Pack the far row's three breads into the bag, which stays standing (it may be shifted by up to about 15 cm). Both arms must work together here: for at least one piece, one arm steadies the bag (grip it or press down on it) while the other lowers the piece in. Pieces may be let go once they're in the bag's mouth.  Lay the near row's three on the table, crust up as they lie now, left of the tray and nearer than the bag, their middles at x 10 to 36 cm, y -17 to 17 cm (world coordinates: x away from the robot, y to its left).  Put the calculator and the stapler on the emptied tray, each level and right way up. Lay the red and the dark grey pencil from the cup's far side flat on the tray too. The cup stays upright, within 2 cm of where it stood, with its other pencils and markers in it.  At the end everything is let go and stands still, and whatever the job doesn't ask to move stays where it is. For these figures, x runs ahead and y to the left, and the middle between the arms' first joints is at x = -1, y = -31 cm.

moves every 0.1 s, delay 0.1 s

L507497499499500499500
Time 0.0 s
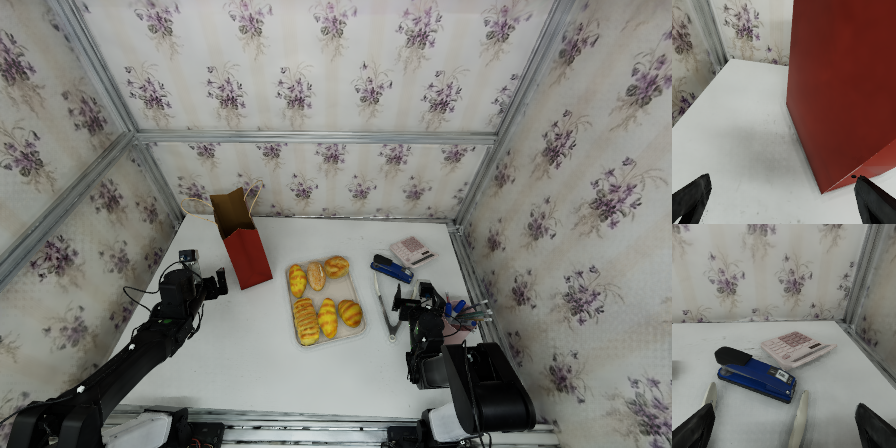C547 R563685363512511599599497488096 L409679368488545589599498514095

L514494499497500498500
L524489499496499496500
L529481499496497495500
L532477498495495494500
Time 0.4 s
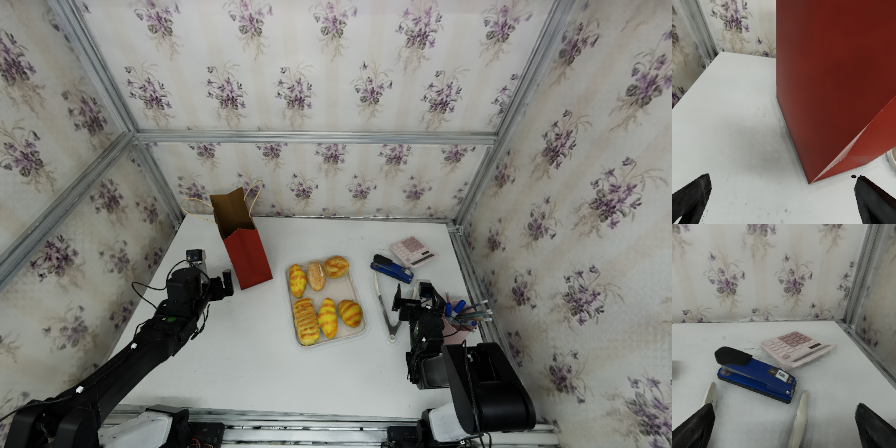C547 R563685363512511599599497488096 L415679367492549587599497511095

L533480496492494493500
L520488496493493495500
L519493495491492495500
L522495493490492495500
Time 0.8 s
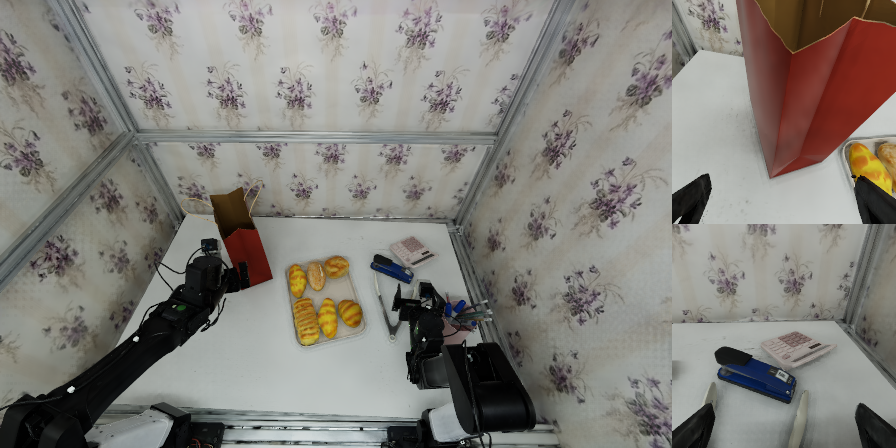C547 R563685363512511599599497488096 L429671366495554584599491511095

L520492495492493496500
L525489496492494495500
L525491496491493496500
L521492498492493496500
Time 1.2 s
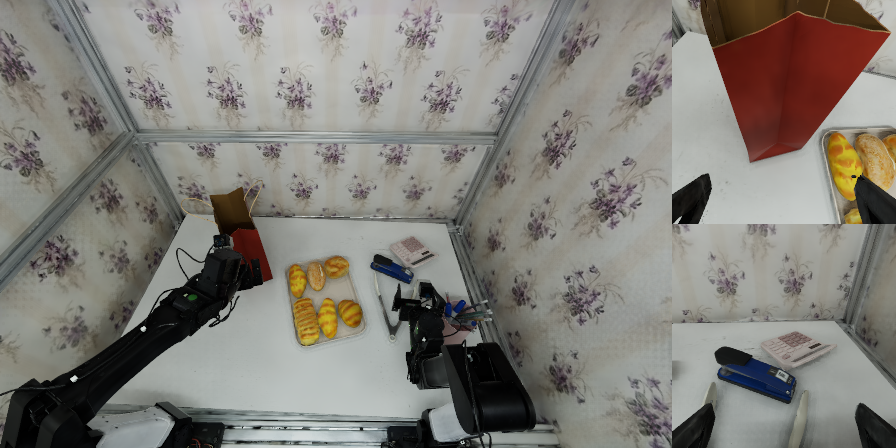C547 R563685363512511599599497488096 L438668366496560580598488514095

L526494498491493496500
L527496498489492496500
L520497500492493498500
L522500500491493498500
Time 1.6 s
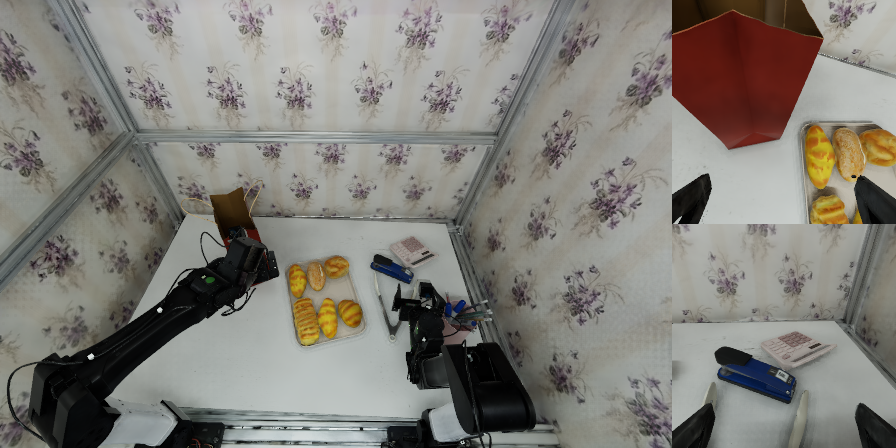C547 R563685363512511599599497488096 L449665366498567574597484518095

L522503501490493498500
L529503507489492498467
L530506508489492498467
L526512508488492499482
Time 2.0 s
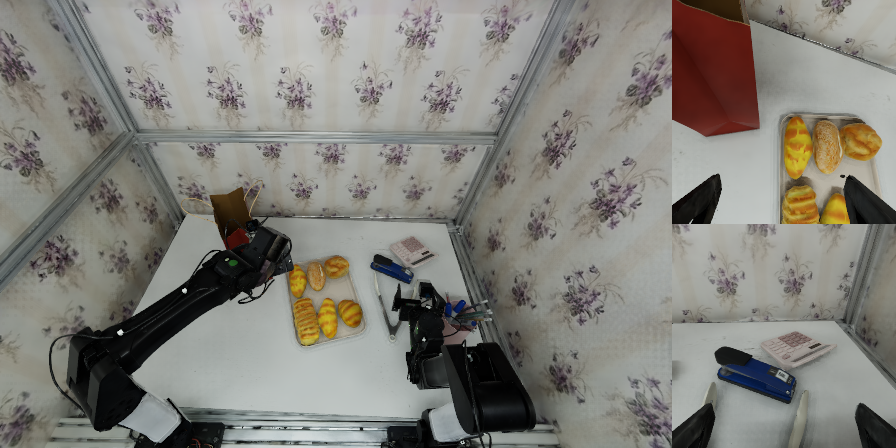C547 R563685363512511599599497488096 L460665369498573568596482522072

L522516508487492500500
L519520508487492501500
L517524507486493501500
L513529506485493502500
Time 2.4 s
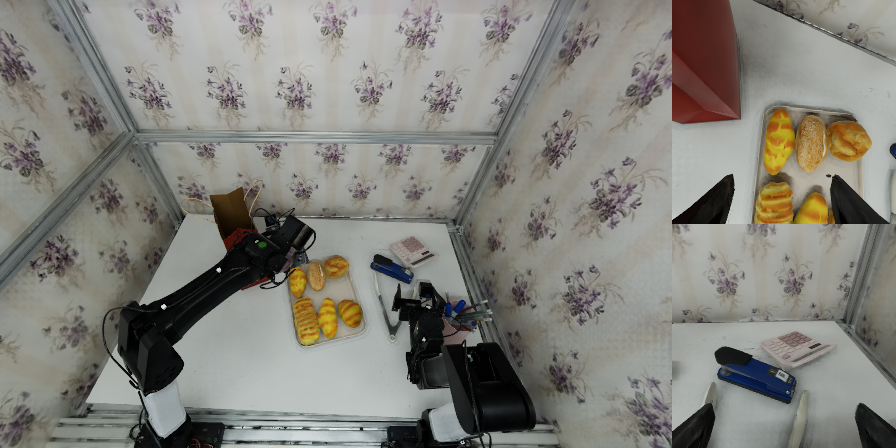C547 R563685363512511599599497488096 L470669374495580560594483530063

L510532507485492503500
L505538507485492504500
L501542507485492504500
L496546507484492505500
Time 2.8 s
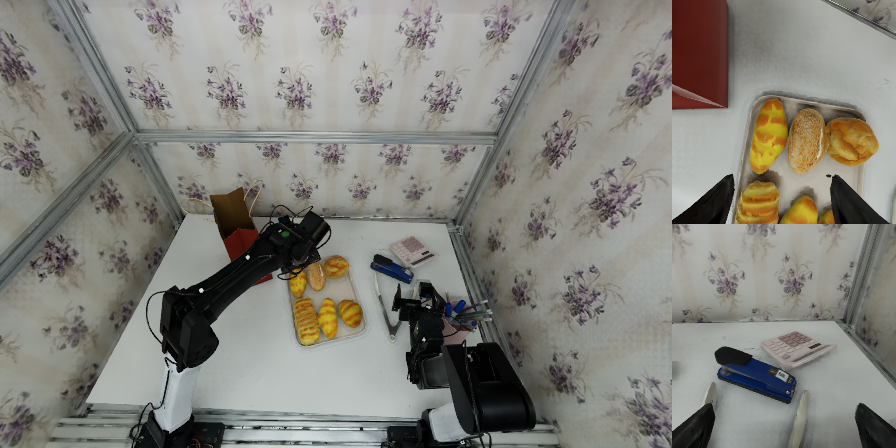C547 R563685363512511599599497488096 L476678378491586550592488537063

L493545508485492505500
L489533505489493504500
L487529503491494504500
L489524502493495504500
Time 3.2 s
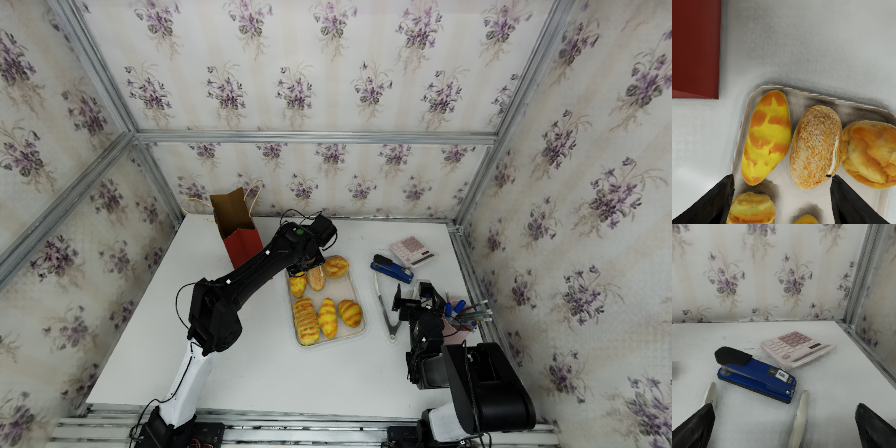C547 R563685363512511599599497488096 L476691382485591539590496543063

L491523505494496503500
L491525505494496503500
L490519502495497503500
L490515502496497503500
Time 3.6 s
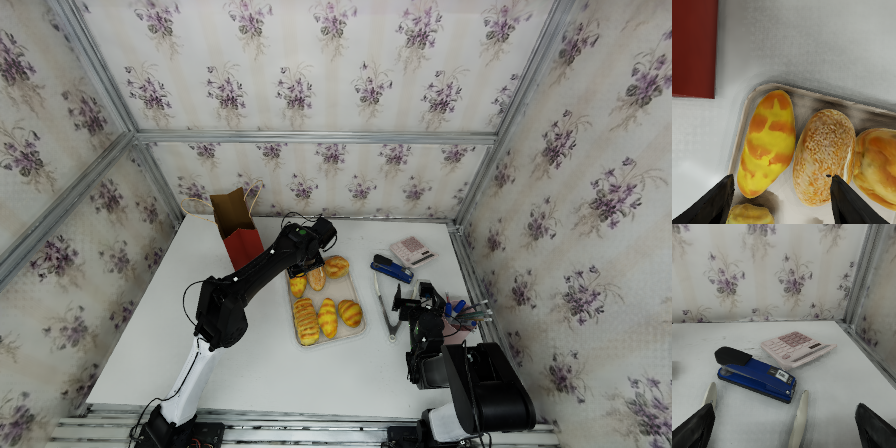C547 R563685363512511599599497488096 L476698384483592534589499545063

L491512501497498502500
L492513502498498502500
L491516503498498502500
L491518503497498503500
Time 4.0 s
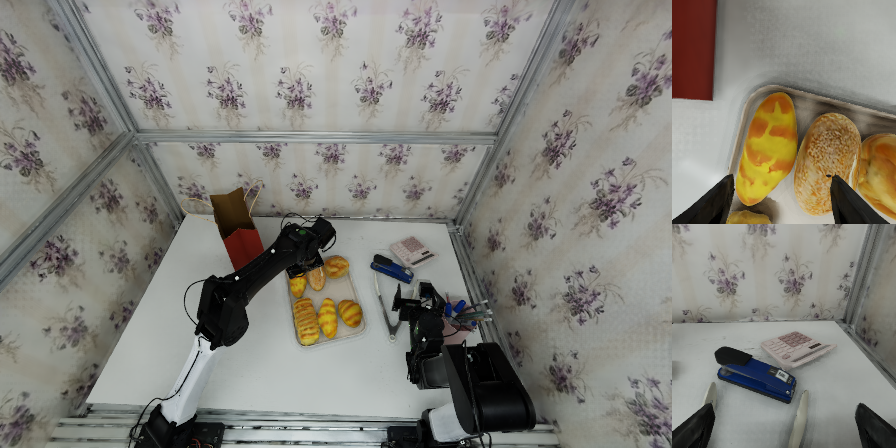C547 R563685363512511599599497488096 L475699384483593534589499546063

L491517503497498503500
L492516502497499503500
L492512502498499502500
L493509501
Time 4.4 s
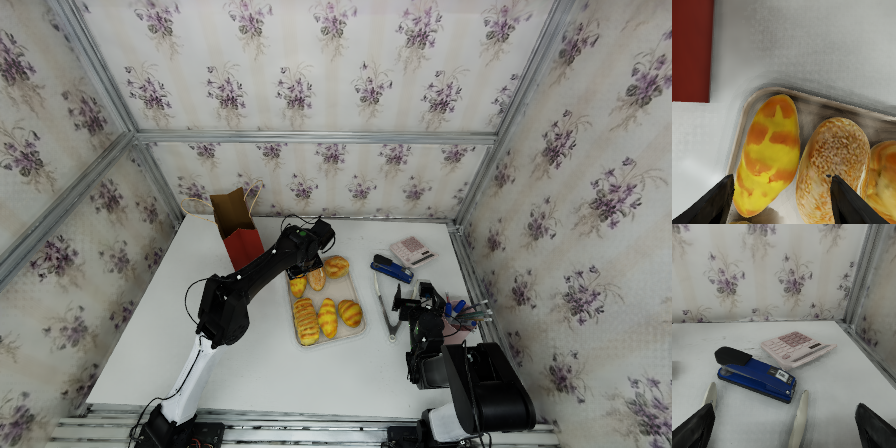C547 R563685363512511599599497488096 L475702385483593533588500547063

L493509499498499502500
L493506499498499503500
L493506498498499503500
L493505498498499503500
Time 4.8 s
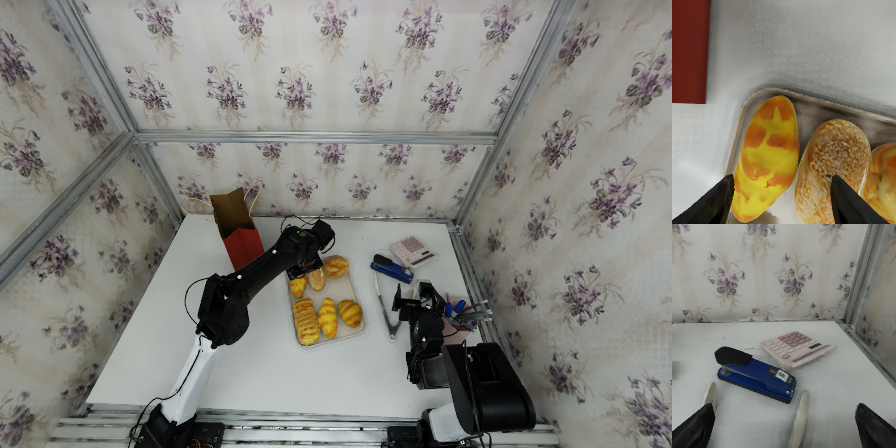C547 R563685363512511599599497488096 L475703385483593533588499547063

L493505498498499503500
L494505498498499502500
L496504498
L498503499
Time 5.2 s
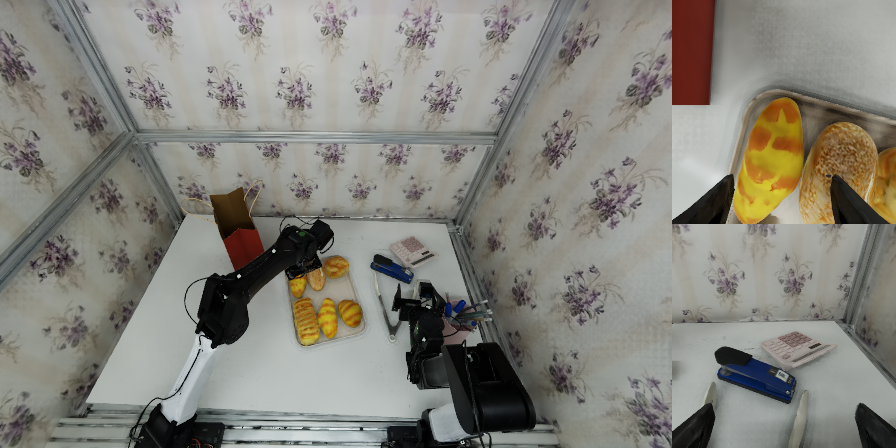C547 R563685363512511599599497488096 L473703385482593532588501548063

L499502499
hold
hold
hold
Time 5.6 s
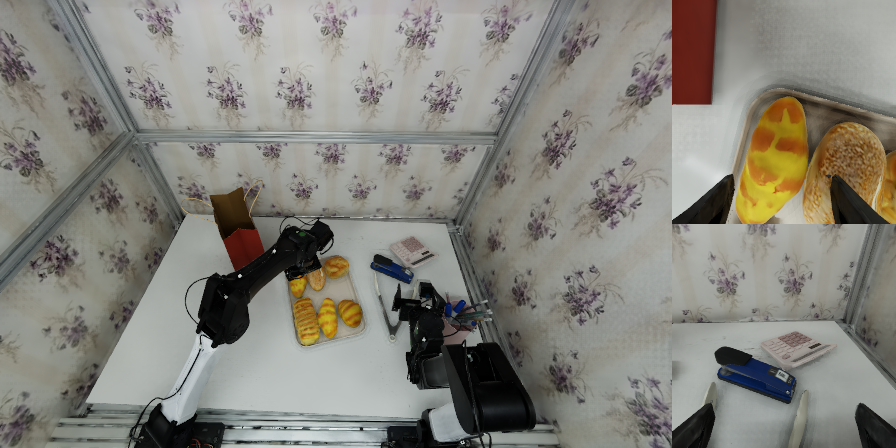C547 R563685363512511599599497488096 L473704385481593531588502548063

hold
L497505505502501501500
L493512509503501502500
L492518513504501502500
L492517519505501500500
R494500500 L495515521506501499500
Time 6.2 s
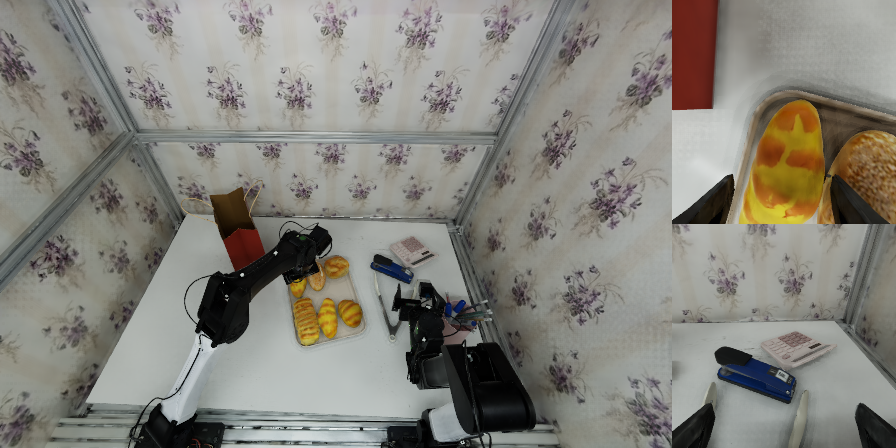C547 R563685363512511599599497488096 L470710385477593530588506547063

R488500500 L498516520505501498500
R481499500 L501512514504501499500
R475499500500501502500 L503506510503501499500
R471496501500501505500 L504502507502501498495
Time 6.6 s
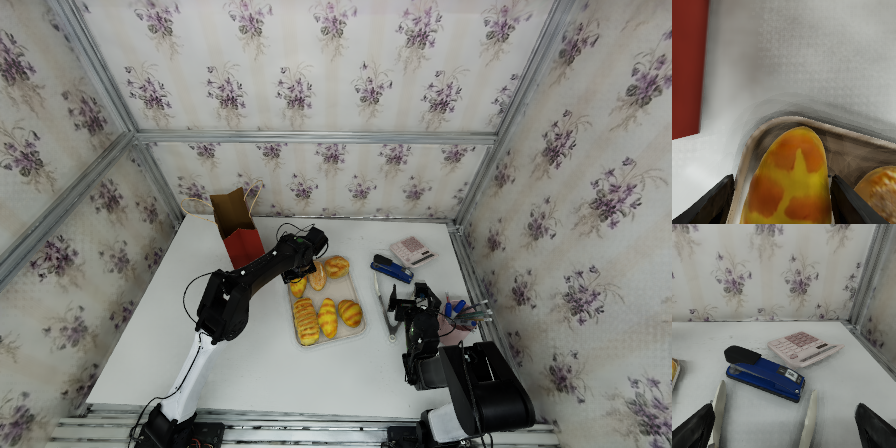C547 R556685362509511599600497491096 L468714389477592533588504548063

R469494503499500509500 L504502505502501498495
R467490504498499514500 L504501505502501498490
R465485505498498518500 L504501504501501498490
R472486504498499517500 L503500503501501499490
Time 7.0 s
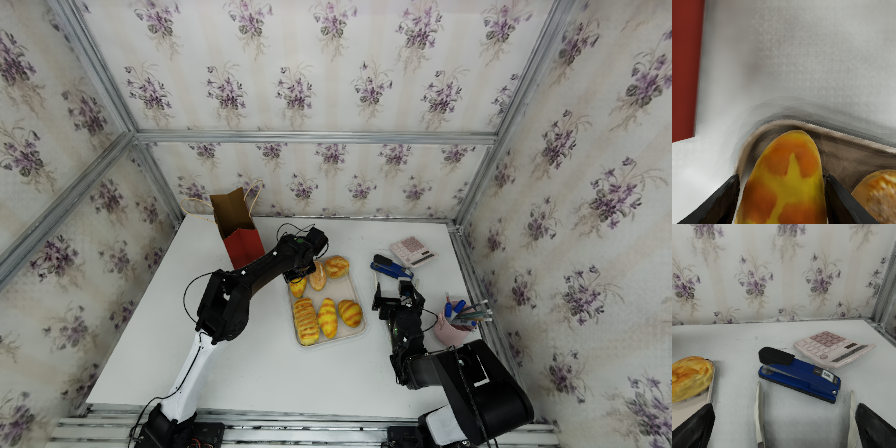C547 R545683363504511599600505495096 L468715390478591534588504548053

R472487504497497520500 L503500502500501499490
R470489503496496522500 L502499502500501499490
R465484504496494525500 L502487502500501499490
R462480504496493527500 L502475501500500499490
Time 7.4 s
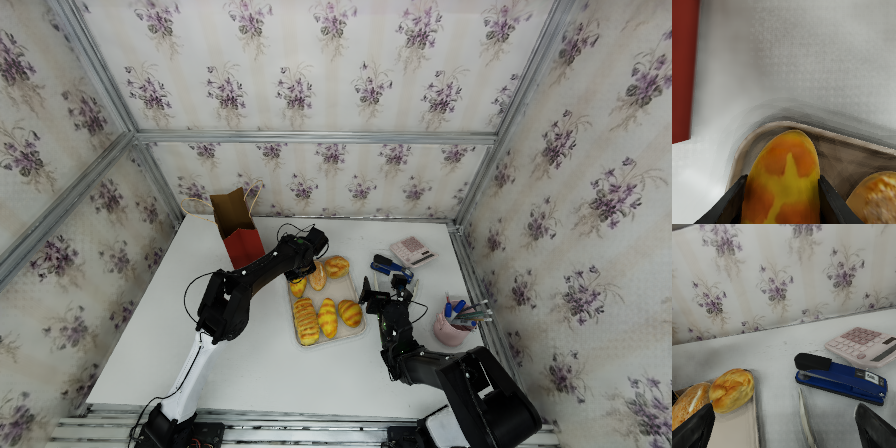C547 R535679365497512599597523500096 L468715390478591534588504547043

R465480504496493526500 L502461499501500499495
R466482503495492525500 L499453494501501500495
R471486502495493520500 L497458490499501502495
R472486502495493519500 L497454485501502503505
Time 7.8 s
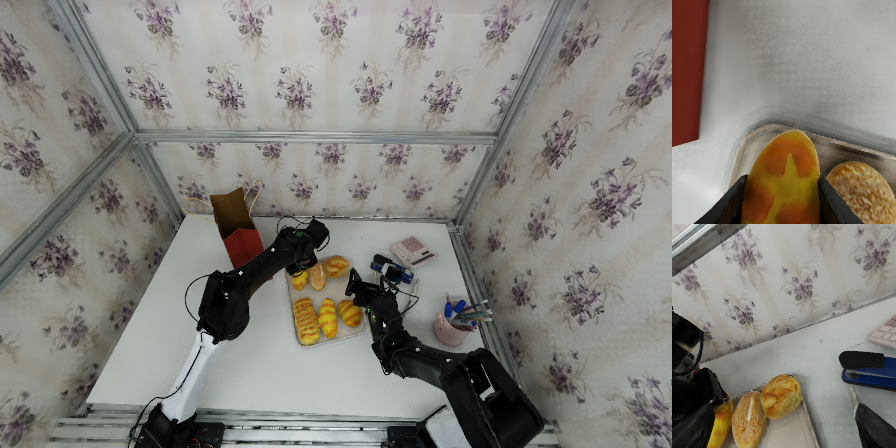C547 R524673367486513598588548506096 L470706392479591536588502547042

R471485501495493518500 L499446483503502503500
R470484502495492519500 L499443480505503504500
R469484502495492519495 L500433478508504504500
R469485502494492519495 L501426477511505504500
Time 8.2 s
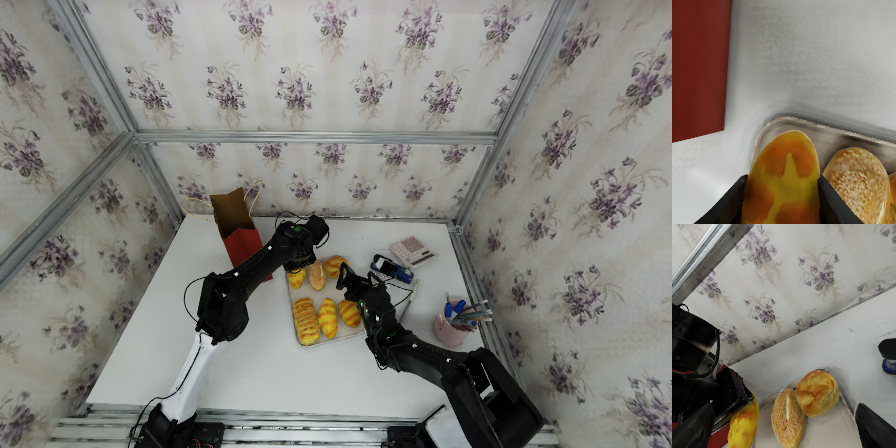C547 R518669368479512597579561510095 L469699389477591536589504545040

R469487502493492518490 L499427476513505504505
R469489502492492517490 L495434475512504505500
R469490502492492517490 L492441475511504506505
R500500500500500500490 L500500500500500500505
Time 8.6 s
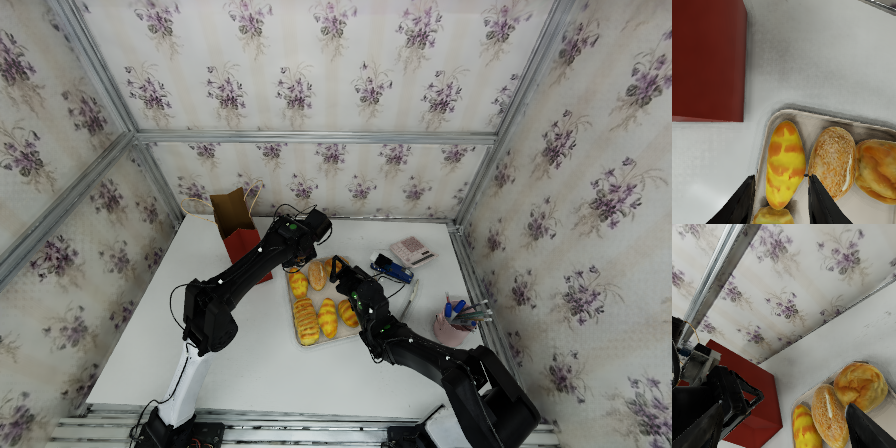C547 R510664370470511595566574512082 L470682384478586546591501540033

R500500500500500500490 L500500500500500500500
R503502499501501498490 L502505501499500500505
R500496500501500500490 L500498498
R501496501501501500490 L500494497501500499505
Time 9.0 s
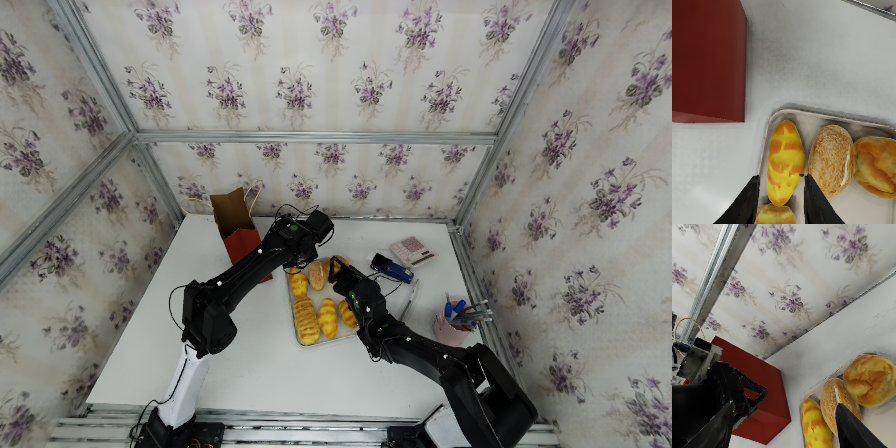C547 R508665370468512594564576512067 L471681383478585547592502539027

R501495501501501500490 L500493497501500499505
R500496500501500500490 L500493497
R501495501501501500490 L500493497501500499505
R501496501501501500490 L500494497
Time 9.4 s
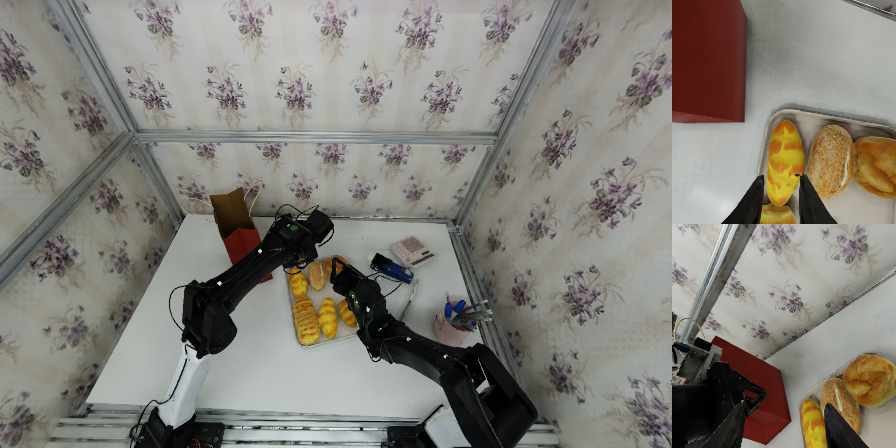C547 R508665370468512594564576512050 L471681383478585547592502539020

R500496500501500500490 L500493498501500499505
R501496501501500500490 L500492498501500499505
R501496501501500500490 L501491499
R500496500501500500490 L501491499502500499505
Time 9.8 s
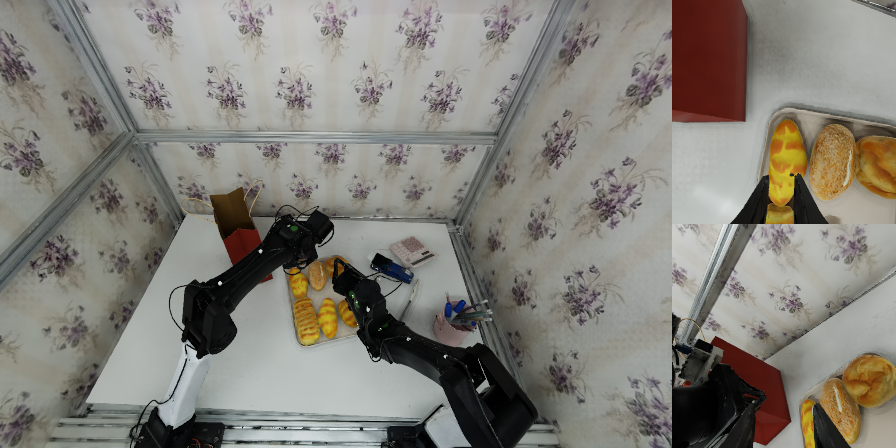C547 R508665370468512594564576512035 L471682383477585547592503539014

R499496500501500500490 L500492499
R500497500501500500490 L500494499501500499505
R500497500501500500490 L499497500500500499505
R501498500500500500490
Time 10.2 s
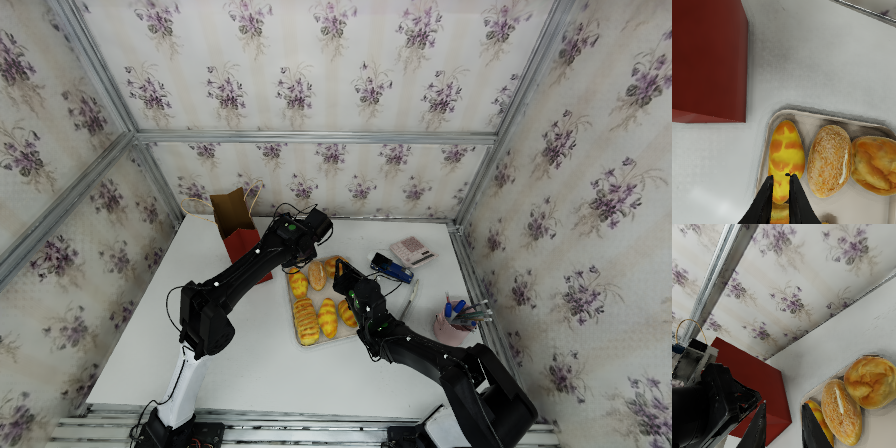C547 R508664370468512594564576512020 L471679383478585548592501539007

R500499499500500500490 L501503500499500500505
R500499500500500500492 L501503500
R500501500500500500494 L501503500499500500505
R500502500500500500495 L501503500500500500505
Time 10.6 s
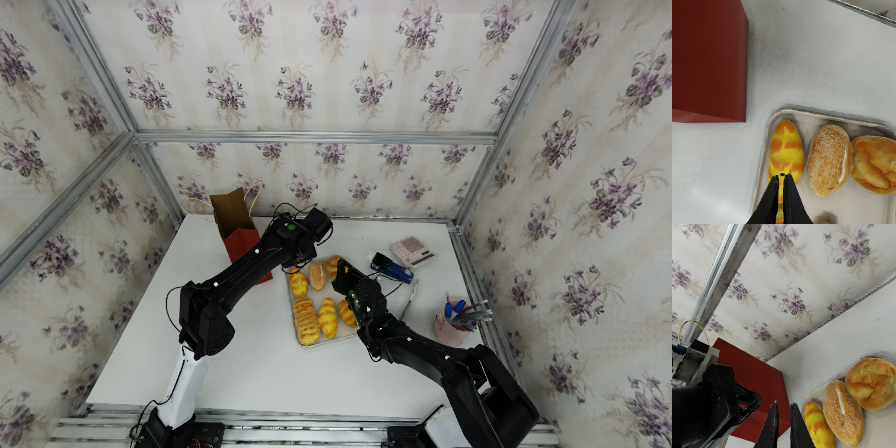C547 R508664370468511594564576513006 L471679383479585548592501539001

R500501500500500500495 L501503500
L500503501500500501505
L500503501
L500503501
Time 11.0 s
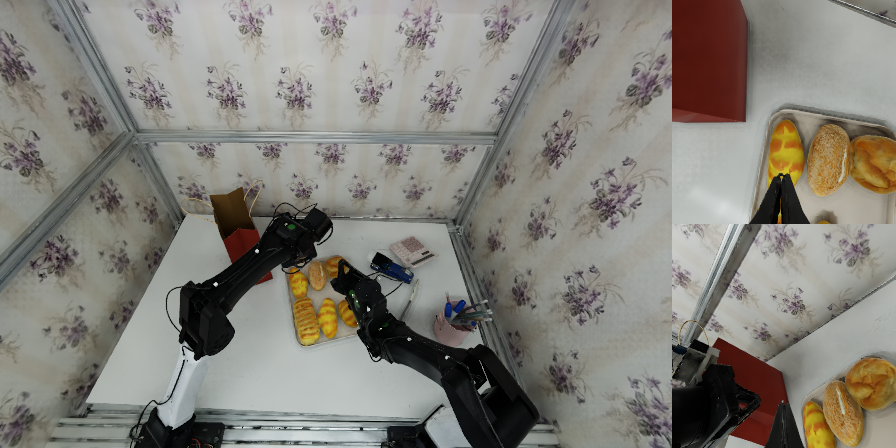C547 R508664370468511594564576513000 L471679383479585548592501539000

L503510497498496499540
L507516494496492498540
L511528489493487497540
L514537486490485496527
L510537485490488498520
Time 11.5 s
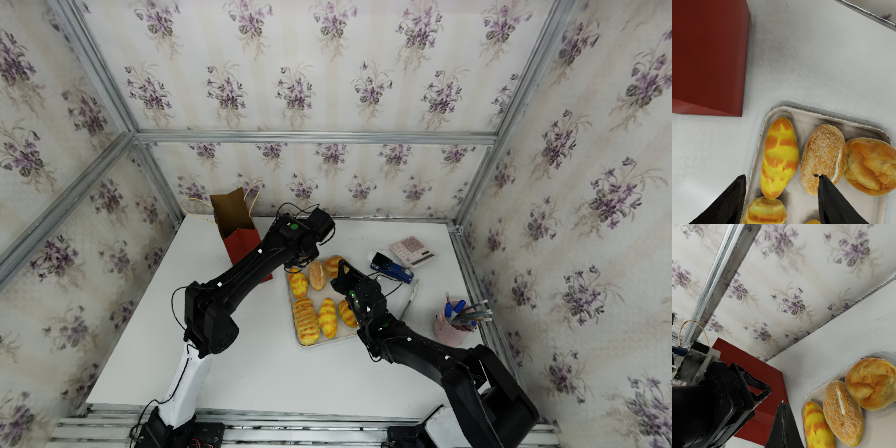C547 R508664370468511594564576513000 L474682382478587545588498547059

L504535487491489499506
L500529491493490499500
L500528494494492499500
L500529496494493499500
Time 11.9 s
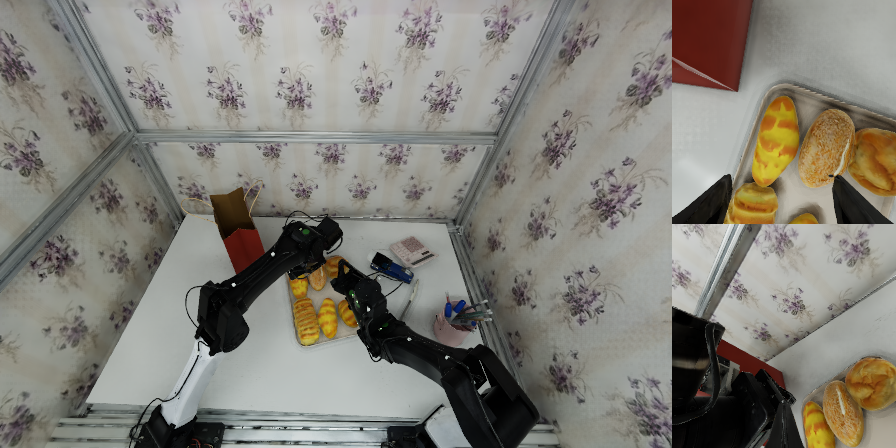C547 R508663370468511594564576513000 L476689379477590538584499555066

L500527496495495500500
R500502500 L498526498495496501500
R500502500 L497525500496497501500
R500502500 L497523502497498501500
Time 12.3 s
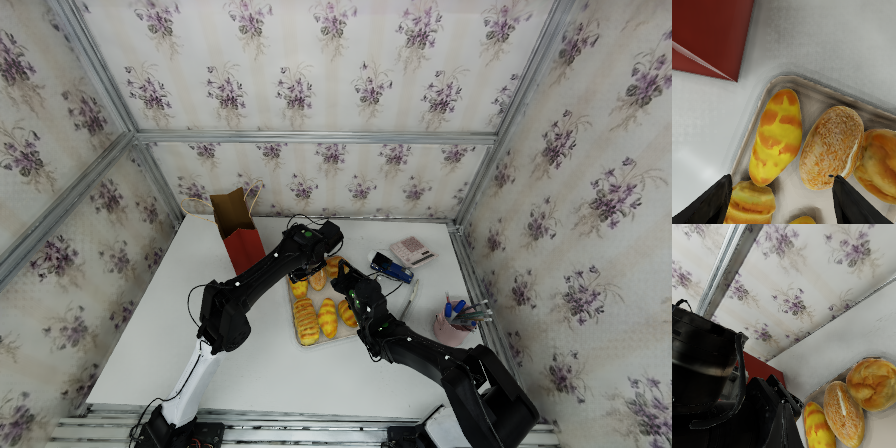C547 R508663370468510594564576513000 L476693378476591535582499558066

R500503500 L495523502497498501500
R500503500 L494522503497498501500
R500503500 L495517503497498501500
R500503500 L495513503
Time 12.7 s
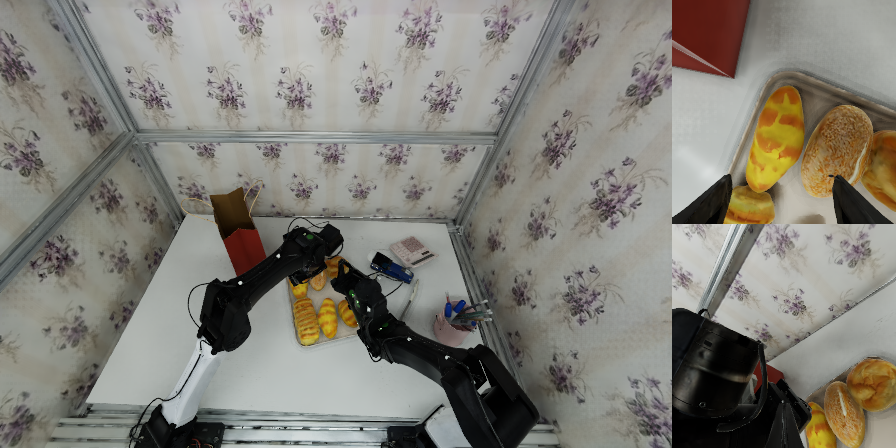C547 R508663370468510594563576513000 L476696378476591534581500558066

R500503500 L496512502
R500502500 L496512502
L496512501
L496512502
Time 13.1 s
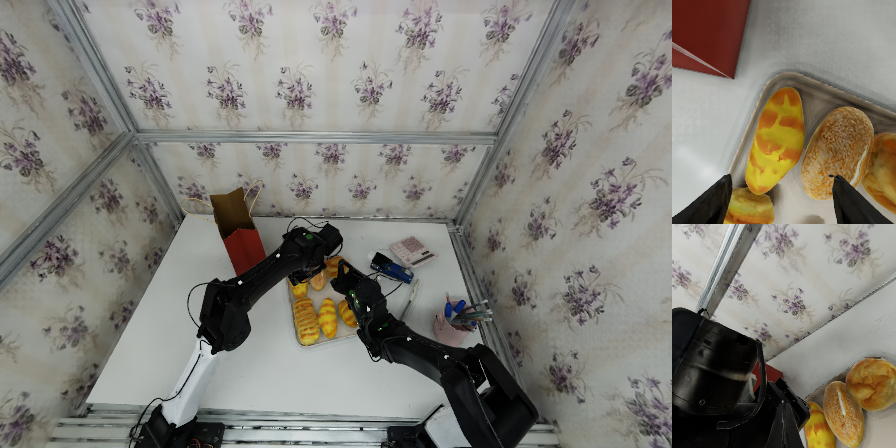C547 R508664370468511594564576513000 L475697378476591534581500558066

L497510501
L498506501
hold
L500498500
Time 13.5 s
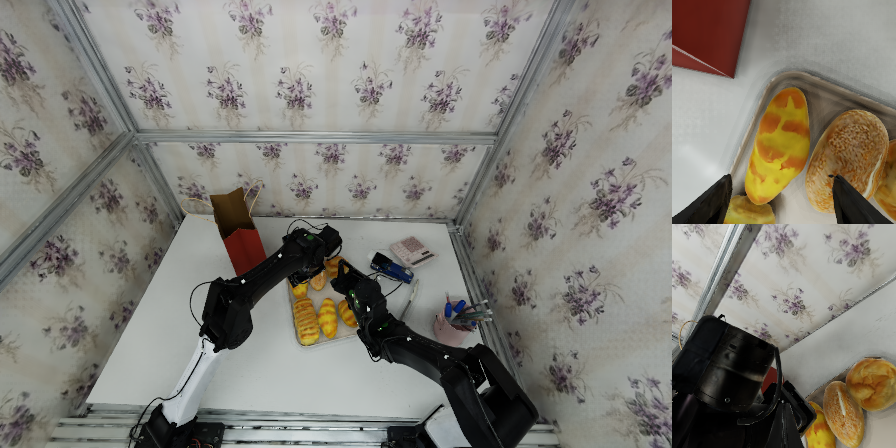C547 R508664370468511594564576513000 L475700379475591532581502559066

L500498499
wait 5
L497507503499502500500
L493514507498504499500
L490522509498505499500
